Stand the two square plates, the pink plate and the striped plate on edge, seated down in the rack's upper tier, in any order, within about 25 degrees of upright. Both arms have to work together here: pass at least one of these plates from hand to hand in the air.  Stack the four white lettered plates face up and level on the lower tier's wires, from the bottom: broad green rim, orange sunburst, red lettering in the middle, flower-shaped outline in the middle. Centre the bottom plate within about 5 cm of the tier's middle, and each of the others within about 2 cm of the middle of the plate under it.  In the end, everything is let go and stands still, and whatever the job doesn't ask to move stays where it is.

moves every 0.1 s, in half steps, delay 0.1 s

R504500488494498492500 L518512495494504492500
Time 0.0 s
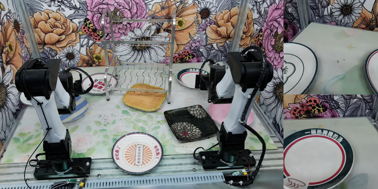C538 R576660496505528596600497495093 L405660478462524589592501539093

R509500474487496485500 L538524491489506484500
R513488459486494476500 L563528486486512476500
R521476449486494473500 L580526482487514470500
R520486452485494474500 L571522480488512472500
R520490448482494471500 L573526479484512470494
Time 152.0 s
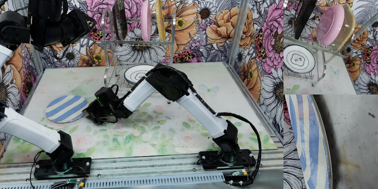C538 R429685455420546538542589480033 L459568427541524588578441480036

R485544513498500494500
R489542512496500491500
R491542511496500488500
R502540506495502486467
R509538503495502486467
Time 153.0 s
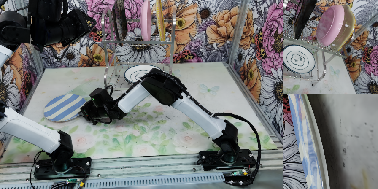C538 R423687458419544538540590480005 L459568427540524588578441480036

R516446501499500491497
R514430503500500493497
R511416505
R506408505
R502400506505500504497
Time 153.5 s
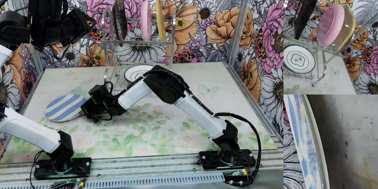C538 R425684457422551536546586478004 L459568427540524588578441480036

R498406508506500508497
R495410511508500512497
R494414512509500513497
R492414510509500513497
R494414512509500513497
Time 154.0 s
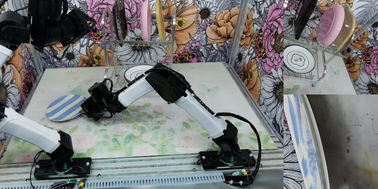C538 R425683457423553536548585477004 L459568427540524588578441480036

R494414512509500513497
R492416510509500513497
R487422509509500516497
R484428509510500518497
R485442510507500517497
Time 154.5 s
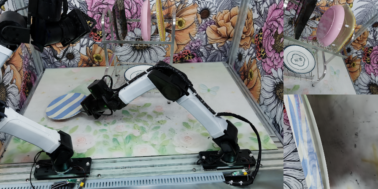C538 R426679456423554535549584477004 L459568427540524588578441480036

R487460509506500513497
R488476508505500511497
R492486506503502508497
R495492506
R496496505
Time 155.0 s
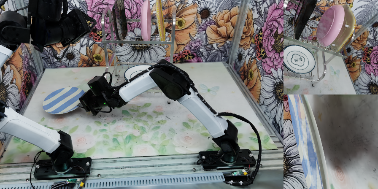C538 R424673457420548537544588480004 L459568427540524588578441480036

R498500504
hold
R499504503
R501506502
R502506503
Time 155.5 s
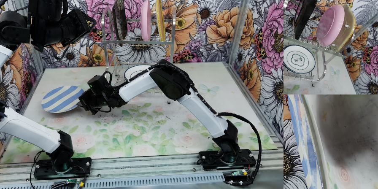C538 R424672457420547537543588481004 L459568427540524588578441480036

R501508502
R503508501
R503508501
R503508501
R502508499
R502508499
R508486497502498503497
R514464493508496509497
R530434484513494515497
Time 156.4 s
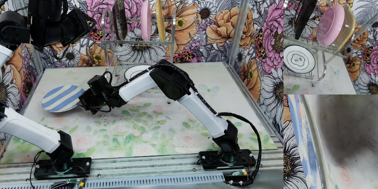C538 R424672457420546538542589480004 L459568427540524588578441480036

R544406479518494519497
R549376476523492526497
R546358475526490531497
R548356474527490532497
R552368474526490531497
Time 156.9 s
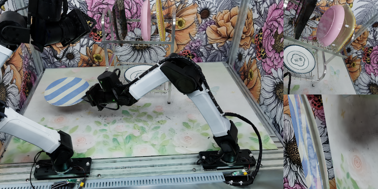C538 R433658454415535539533594488004 L459568427540524588578441480036

R556384471526490528497
R560398471524490525497
R562404470524490525497
R564404470524490525497
R567400473524490527497
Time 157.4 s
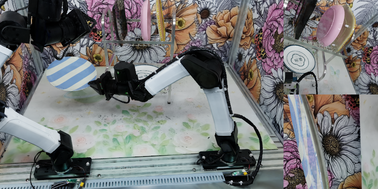C538 R444637450410515541517599501004 L459568427540524588578441480036

R568398475524490527497
R571400480524490527497
R574404483524490527497
R578412490523492526497
R580422493520492525497
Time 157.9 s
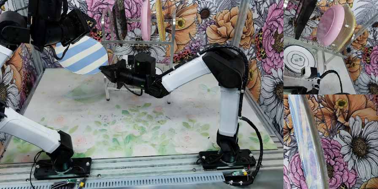C538 R460616450409492541497599513004 L459568427540524588578441480036

R580428496520492525497
R580432496519492524497
R579436492516490523497
R579440487516490523497
R570448481514488520497
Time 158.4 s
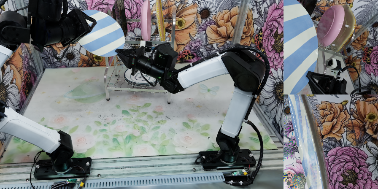C538 R475601453413474541482596523004 L459568427540524588578441480036

R557458478511488516497
R543472475510486510497
R535484473507486507497
R525498476505488504497
R519506478503490501497
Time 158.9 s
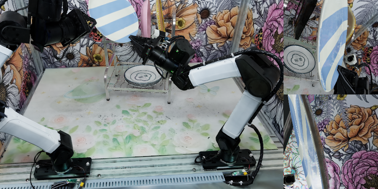C538 R487588451417457535467589531004 L459568427540524588578441480036

R509518484499492496497
R502526492497494492497
R495534496494494492497
R490540500493494490497
R488542501492496488497
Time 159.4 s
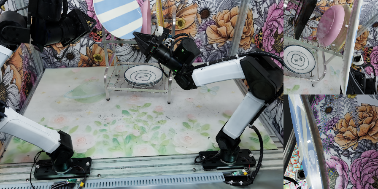C538 R491584449418452532462587533004 L459568427540524588578441480036

R488542501494496487497
R489538502495496489497
R489528502494498492497
R492518503495498493497
R493512505
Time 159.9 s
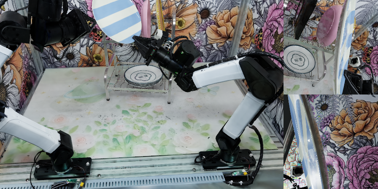C538 R490587448416456531465588531004 L459568427540524588578441480036

R495510503
R497506502
hold
hold
hold
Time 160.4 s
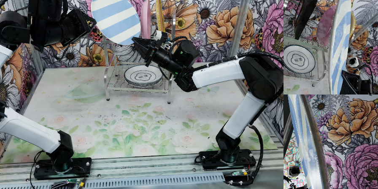C538 R489589448415457531466589530004 L459568427540524588578441480036

L508500504498502501500
L514500510498506501500
L521500517498506501500
L530500523498510501500
L539502529500510500500
L540504530500510500500
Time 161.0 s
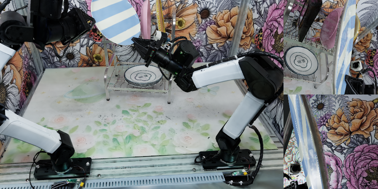C538 R489589449415458531466589529004 L458568430537525589579441483036

L539500522502512499500
L537496518501512497500
L530494516502510496500
L527496518503508498500
L523498513503508498500
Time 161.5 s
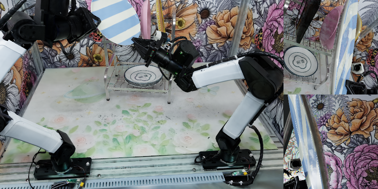C538 R489589449415458531466589529004 L461570435538527588580442483036

L522498514502506499500
L520498515
L519500516
L518498512502504499464
L519496506502506499464
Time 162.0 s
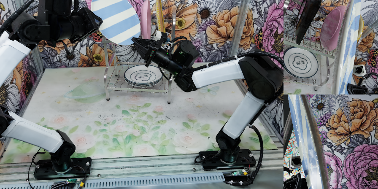C538 R489589449415458531466589529004 L462571437538527589580442484025

L518492505503506498486
R502496499 L514492503503504498495
R501496497 L514492503503506498495
L516492501503506498495
R502496499 L516492501503506498495
R501496497 L514492503503504498495
L511492502
L509492503
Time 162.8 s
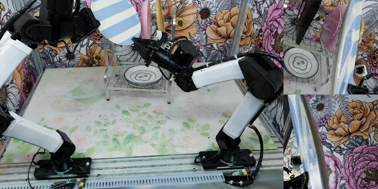C538 R489589449415458532467589531004 L463571438538527589580442484005

L508494502
L508494502
L506496501
L506496501
L506496501
L506496501
L506496501
R499500498498500501519 L506496501
R499500498498500501519 L506496501
R496504498501500497513 L502496499
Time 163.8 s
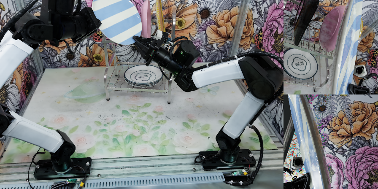C538 R490587449417454532463588529021 L466572439540528587580443482005

R493514505503504491500 L487486495505496497495
R495516506503504491500 L474484494506492498495
R495514506503504491500 L471482493506492498495
R495516506503504491514 L473484497506492498495
R493516507502502492514 L480488499504492499495
